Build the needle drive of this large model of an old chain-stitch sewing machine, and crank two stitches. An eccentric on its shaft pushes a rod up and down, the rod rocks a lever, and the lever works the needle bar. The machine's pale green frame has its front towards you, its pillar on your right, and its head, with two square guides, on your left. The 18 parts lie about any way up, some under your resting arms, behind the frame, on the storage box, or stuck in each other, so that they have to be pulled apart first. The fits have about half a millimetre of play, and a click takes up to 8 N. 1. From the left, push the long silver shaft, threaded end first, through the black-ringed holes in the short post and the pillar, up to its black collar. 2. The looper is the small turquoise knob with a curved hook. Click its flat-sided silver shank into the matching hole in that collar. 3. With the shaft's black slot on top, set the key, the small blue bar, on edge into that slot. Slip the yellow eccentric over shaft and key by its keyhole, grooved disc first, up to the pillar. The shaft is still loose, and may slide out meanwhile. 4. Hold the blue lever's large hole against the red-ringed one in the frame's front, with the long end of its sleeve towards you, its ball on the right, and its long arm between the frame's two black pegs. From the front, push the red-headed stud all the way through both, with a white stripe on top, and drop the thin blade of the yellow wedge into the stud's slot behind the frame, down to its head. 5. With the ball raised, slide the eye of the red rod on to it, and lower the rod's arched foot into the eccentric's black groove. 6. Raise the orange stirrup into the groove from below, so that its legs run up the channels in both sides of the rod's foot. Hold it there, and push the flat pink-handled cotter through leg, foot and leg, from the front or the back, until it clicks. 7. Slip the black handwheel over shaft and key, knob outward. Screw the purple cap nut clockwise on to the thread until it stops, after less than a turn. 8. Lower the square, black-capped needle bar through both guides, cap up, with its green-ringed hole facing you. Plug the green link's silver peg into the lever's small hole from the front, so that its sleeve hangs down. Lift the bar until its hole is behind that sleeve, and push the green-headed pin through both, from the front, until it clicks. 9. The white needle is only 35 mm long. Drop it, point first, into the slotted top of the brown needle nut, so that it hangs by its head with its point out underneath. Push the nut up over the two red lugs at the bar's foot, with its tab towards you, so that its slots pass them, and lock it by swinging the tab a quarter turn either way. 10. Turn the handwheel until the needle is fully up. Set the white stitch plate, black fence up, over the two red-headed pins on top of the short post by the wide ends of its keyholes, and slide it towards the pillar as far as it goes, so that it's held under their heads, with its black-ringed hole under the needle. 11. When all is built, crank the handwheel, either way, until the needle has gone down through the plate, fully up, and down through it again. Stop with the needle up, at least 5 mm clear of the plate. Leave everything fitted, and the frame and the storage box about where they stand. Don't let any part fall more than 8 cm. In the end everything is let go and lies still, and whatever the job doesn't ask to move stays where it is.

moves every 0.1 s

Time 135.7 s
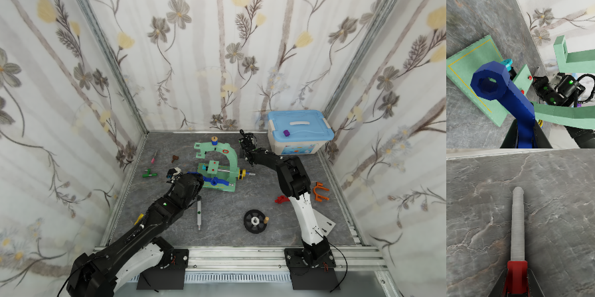C551 R537722422508572569599501487018 L476676355525544586541415532014

L519433520536483480490
L516435522535484480490
L513436522534484479490
L505444527529487481490
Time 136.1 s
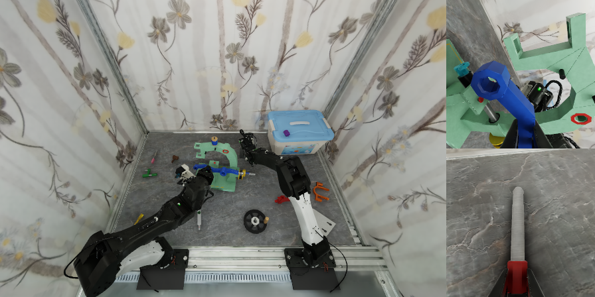C551 R537722422508572569599501487018 L485668361519522596531406515014

L500451528523490484490
L495457520518493487490
L493458512516495488490
R500488500 L494456505515497489490
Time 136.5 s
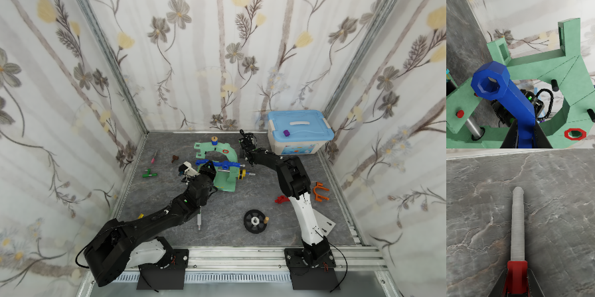C551 R537722422508572569599501487018 L486666366516514598526404510014

R500477501 L495458503514497490490
R499466493503497504490 L494462503512497491490
R497456488508494509490 L494464503511497492490
R494451481513491513490 L495467502510498492490
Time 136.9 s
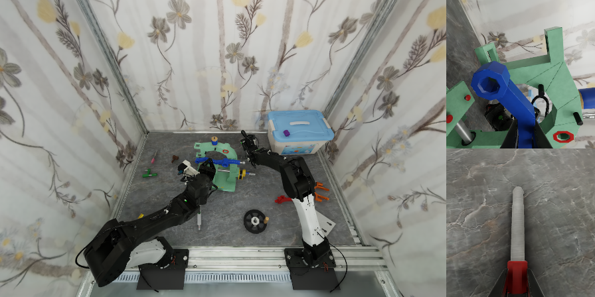C551 R540720414507577564599499490018 L485662367515510598523403506014

R489445483518490517490 L496472501509499493490
R484440489522489520490 L498479499507500495490
R480436493525489522490 L500488500504500497490
R479433494526489523490 L501495500
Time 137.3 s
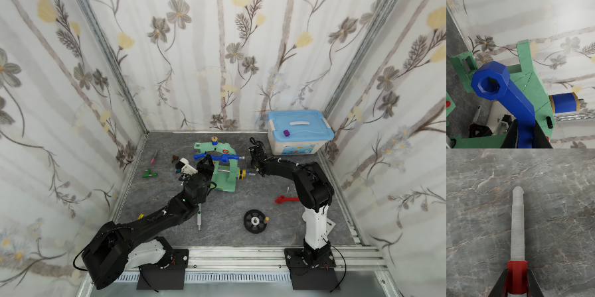C551 R542715400494574567600510499018 L484656367514502599518402499014

R479433494526489523490
R478433492526488523490 L501502500
R478433490526488523490 L501503500
R479434486525487523490 L501503500
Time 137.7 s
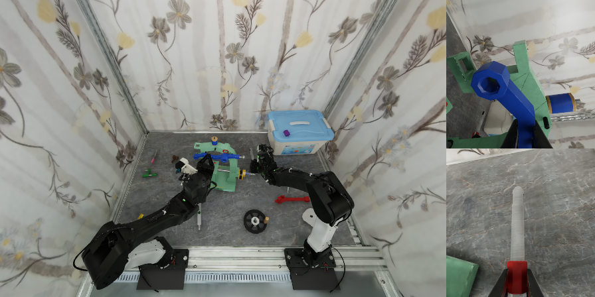C551 R541706391477563574597524509018 L484656367514501599518402499014

R480439480522486522490 L501503500
R481445481519487520490 L501503500
R481449477517486520490 L501503500
R481446477518486522490 L501503500
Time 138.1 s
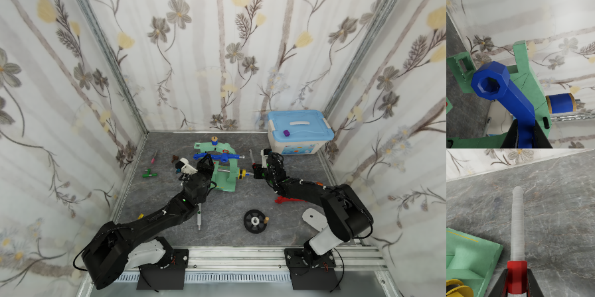C551 R540699380462553576591536521018 L484656367514501599518402499014

R481445478518487522490 L501503500
R481443476517487523490 L501503500
R480441474517487524490 L501503500
R481440475516487524490 L501503500
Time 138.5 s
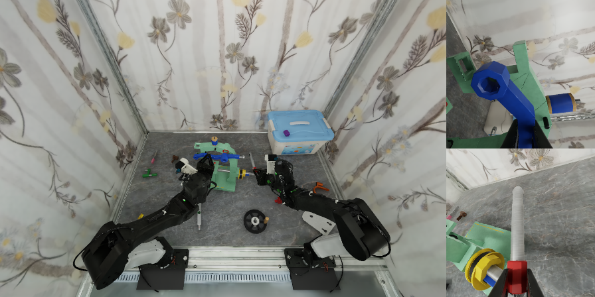C551 R539693369448542574583547531018 L484656367514501599518402499014

R479446468513486524490 L501503500
R477445468513486525490 L500502500
R478444469513487525490 L500502500
R478443468512489526490 L500502500
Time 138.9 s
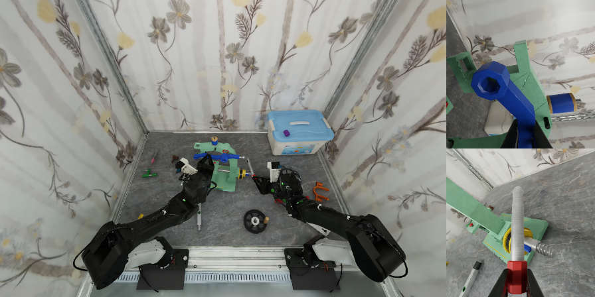C551 R536690357435533568571559539018 L484656367514502599518402499014

R477443467510490527490
R478445468509491526490
R478448468505494526490
R477451467503497526490
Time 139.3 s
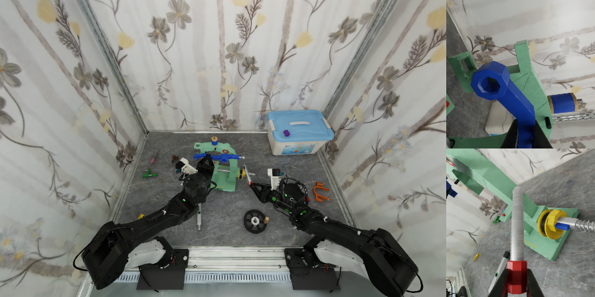C551 R531685344425523561557570543018 L484656367514502599519402499014

R478454469502500525490
R478459473499504525490
R478462476497508525490
R479463480497510525490
